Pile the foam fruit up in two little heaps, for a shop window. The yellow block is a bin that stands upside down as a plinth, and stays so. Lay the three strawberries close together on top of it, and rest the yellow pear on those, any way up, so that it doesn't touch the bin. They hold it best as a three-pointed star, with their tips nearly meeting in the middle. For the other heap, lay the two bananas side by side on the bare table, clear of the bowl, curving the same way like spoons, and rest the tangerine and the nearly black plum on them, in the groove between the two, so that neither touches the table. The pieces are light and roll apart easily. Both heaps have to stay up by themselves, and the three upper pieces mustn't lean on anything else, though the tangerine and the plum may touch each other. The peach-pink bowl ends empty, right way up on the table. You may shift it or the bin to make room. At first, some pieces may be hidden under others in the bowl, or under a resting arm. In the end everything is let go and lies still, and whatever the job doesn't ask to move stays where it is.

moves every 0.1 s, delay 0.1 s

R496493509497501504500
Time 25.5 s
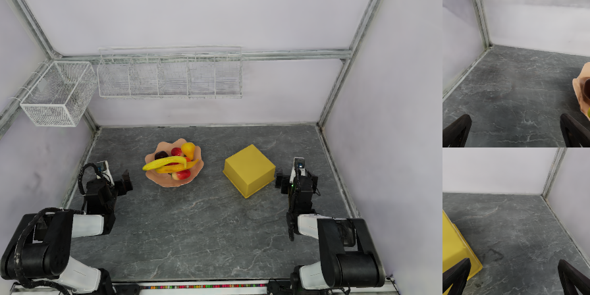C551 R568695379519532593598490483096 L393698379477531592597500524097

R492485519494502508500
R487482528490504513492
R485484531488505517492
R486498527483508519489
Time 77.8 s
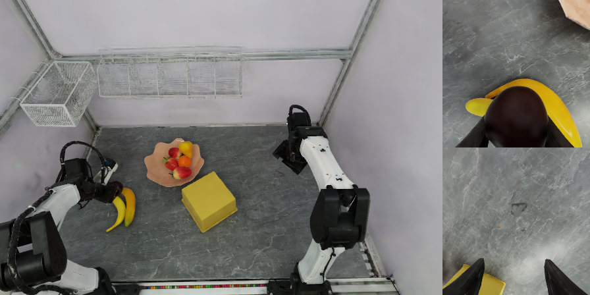C551 R559686382499595531574521437066 L393707367512585551594507468052

L505500498507510500500
L506497500507508499500
L507495501506507498500
L507495501505506498500
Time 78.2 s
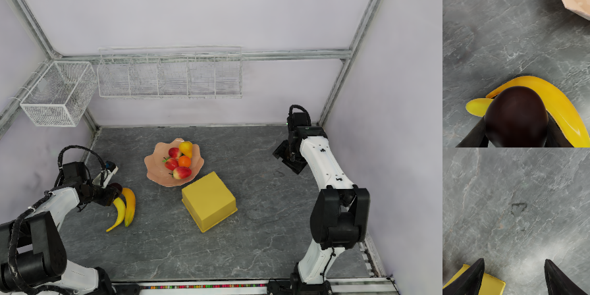C551 R559686382499595531574521437066 L392709366512584553593509464052

L507495500505505497500
L507495500504505497500
L506496500503504498500
L505497501502503498500
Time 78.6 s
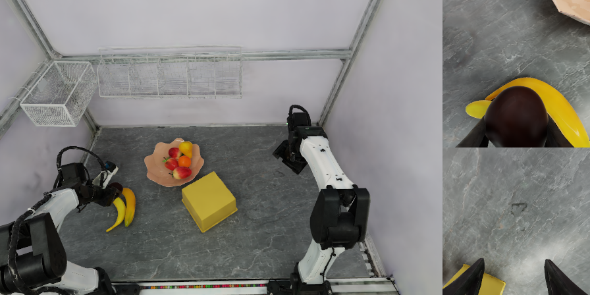C551 R559686382499595531574521437066 L393708366515582555591509461052

L503499500
hold
hold
hold
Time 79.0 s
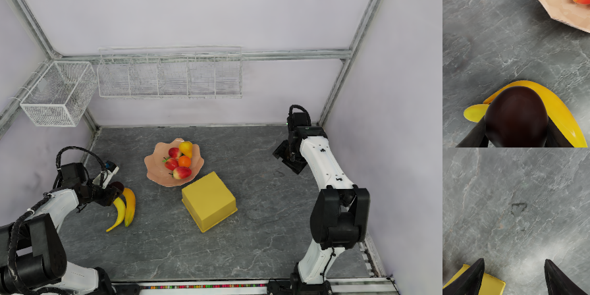C551 R559686382499595531574521437066 L394707366518581556591508459052

hold
L499504500504504496500
L498507500508508492500
L499510501509509491500
L503511503508510493500
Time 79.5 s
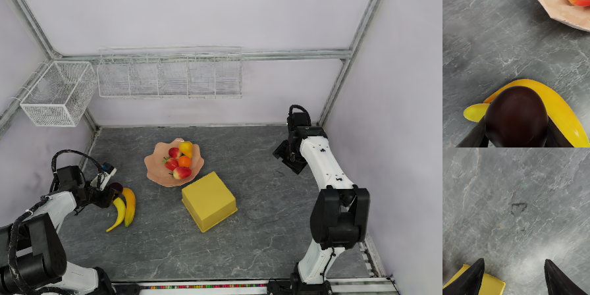C551 R559686382499595531574521437066 L393708365522578559590506458052

L506512505507510494500
L506512504506509495500
L504512504504506496500
L503512503502504497500
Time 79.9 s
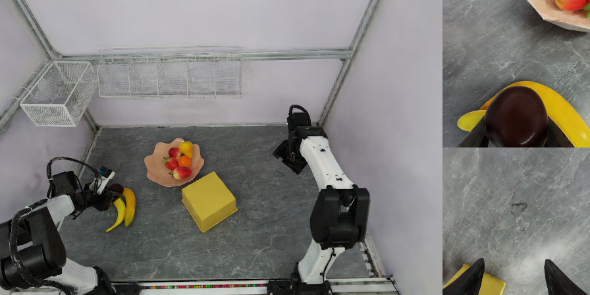C551 R559686382499595531574521437066 L393711366530572562587505452052

L503511502500502498500
L502510501
L502509500
L502508500
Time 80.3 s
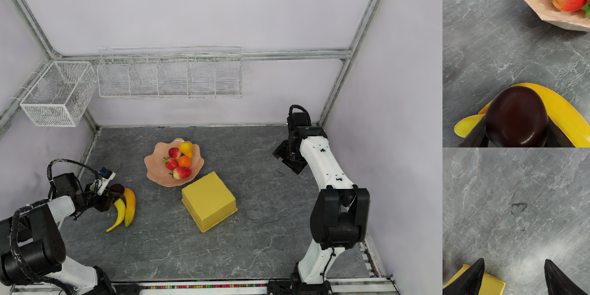C551 R559686382499595531574521437066 L393712367532571563586506450052

L502508499
L503508499498501498500
L502507499
L502504500
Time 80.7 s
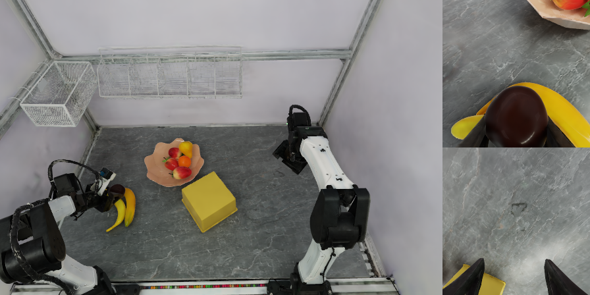C551 R559686382499595531574521437066 L394713367533571562586504450052

L501502500
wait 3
L500501500
L500502499
L500502499
hold
L500502500500500500522
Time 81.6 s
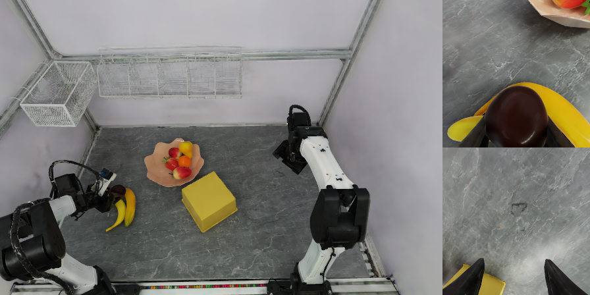C551 R559686382499595531574521437066 L394714367534571562586504449052

L500501499499500500522
L500501500499500500514
hold
hold
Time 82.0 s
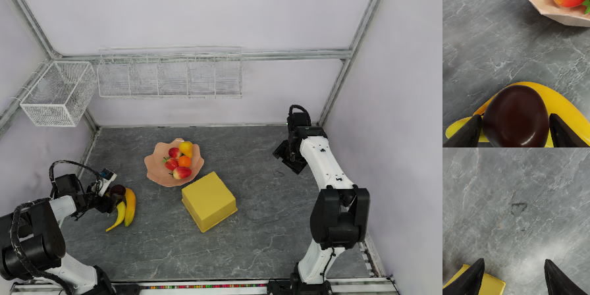C551 R559686382499595531574521437066 L394714367534571562586503449073

hold
L496491492
L492483485
L497469484
L506455489500500501500
L521455501498501502500
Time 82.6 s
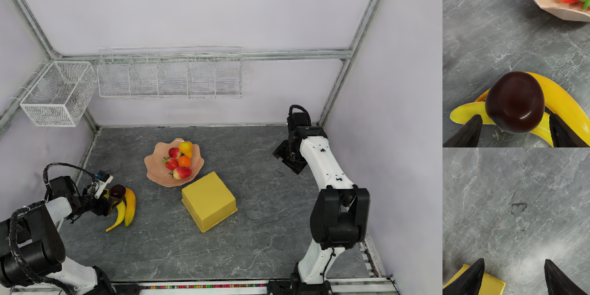C551 R559686382499595531574521437066 L392711362533572561587502450073

L530461509495501502500
L535472512490499502500
L521484506491496502500
L517486508491493503500
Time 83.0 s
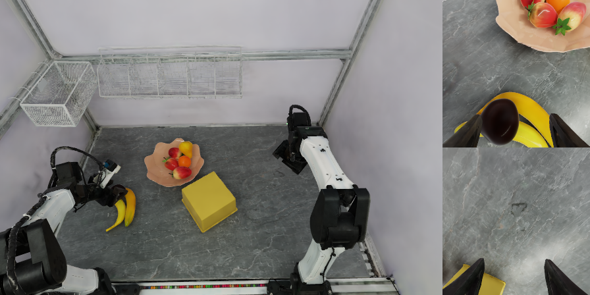C551 R559686382499595531574521437066 L403700366536574557583503444073

L520488510491492504500
L527483517492493505500
L519487514494494504500
L516492514493492504500
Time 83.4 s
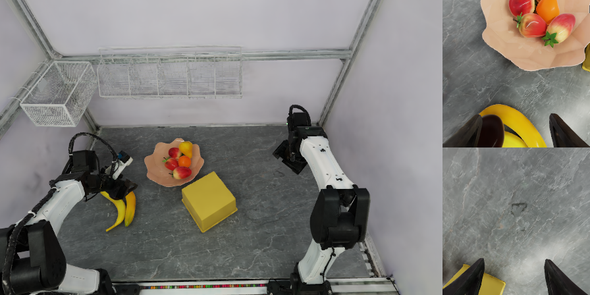C551 R559686382499595531574521437066 L415695371533579551582503443073

L518495514493491505500
L526492520493492506500
L520492515496493505500
L517494516497492505500
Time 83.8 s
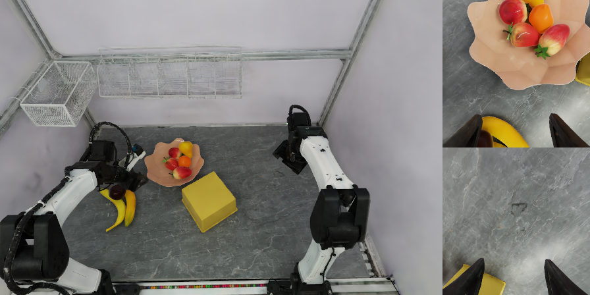C551 R559686382499595531574521437066 L422694375530583547583502444073

L519497517496491506500
L527496523496492507500
L533497526498493507500
L530499524499492508500
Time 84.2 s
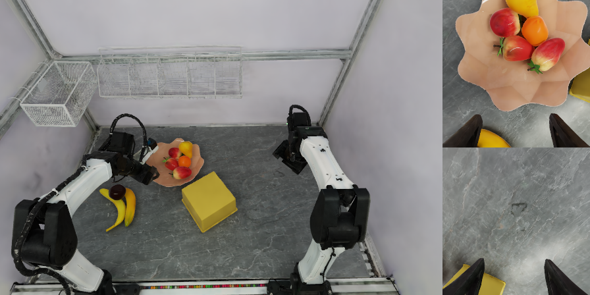C551 R559686382499595531574521437066 L432694380525586544583504445073

L527502524499491508500
L527504525500491508500
L527506526501492508500
L524507524501492508500
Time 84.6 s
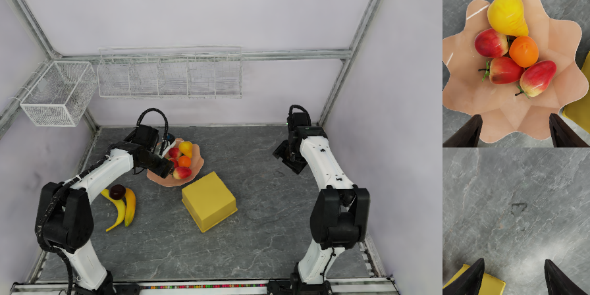C551 R559686382499595531574521437066 L446697388518589542583509446073

L515504519501492506500
L509504516502493506500
L506504515503493505500
L506505515503494505500
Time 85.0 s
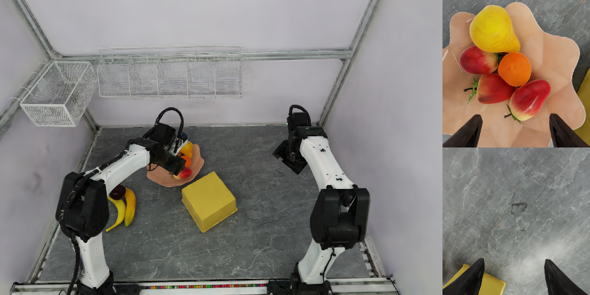C551 R559686382499595531574521437066 L452700393513590542584512447073

L507505514503494504500
L506503513504495503500
L505499513504495503500
L504497514505495502500
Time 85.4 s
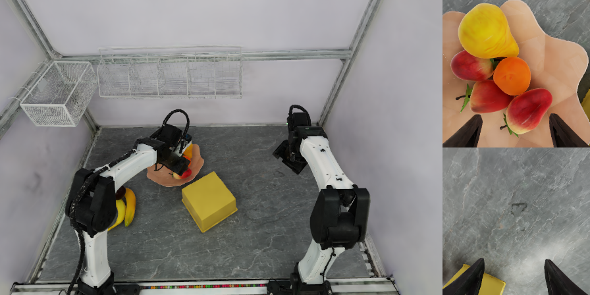C551 R559686382499595531574521437066 L455704394510591541584514448073

L505496515505495502500
L504498513505496502500
L504499513505496502500
L503497512505496502500
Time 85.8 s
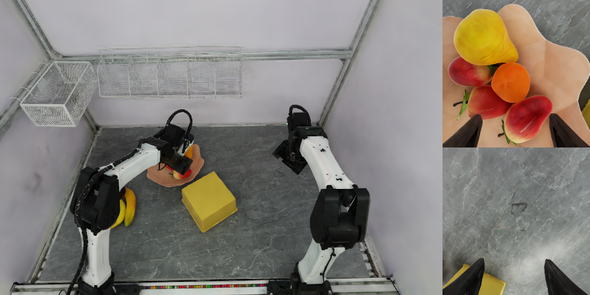C551 R559686382499595531574521437066 L456705395509590542584516449073

L502495511505496501500
L501492511505496501500
L500492510505496501500
L500492510505496501500
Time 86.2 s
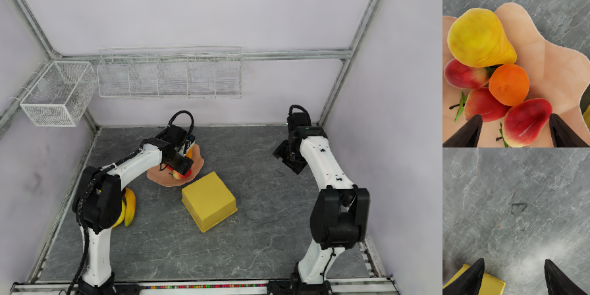C551 R559686382499595531574521437066 L457706396508590542584517449073

L500493509504496501500
L500494508504497500500
L500496506502498500500
L499499503
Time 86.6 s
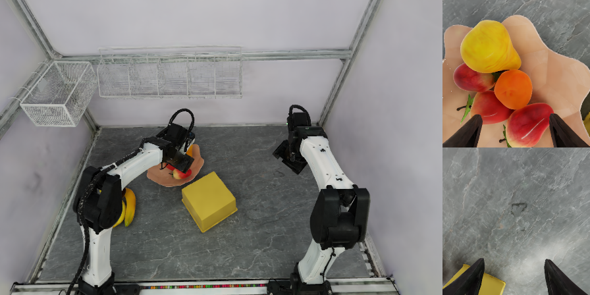C551 R559686382499595531574521437066 L457704398506589546585519452073

hold
hold
L499501499
L499501498
hold
hold
hold
hold
L500501498
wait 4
L502504501501493502496
L504506504501487503500
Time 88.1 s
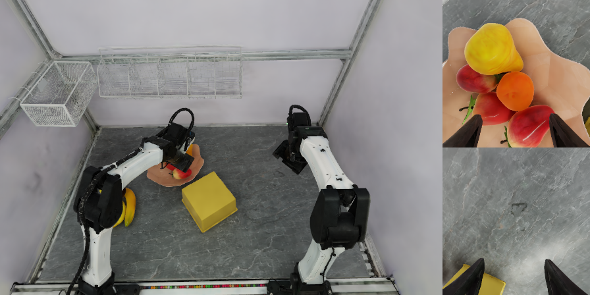C551 R559686382499595531574521437066 L457704399506589546586519453073

L505513510502484504500
L504519514502483504500
L498522515502486504500
L494523516502490503500
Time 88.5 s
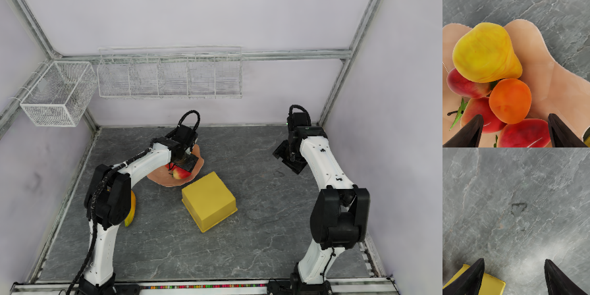C551 R559686382499595531574521437066 L459710401496589546591522464070

L493516515502494502500
L496510515503496500500
L499502513504498500500
L498500510504498500500
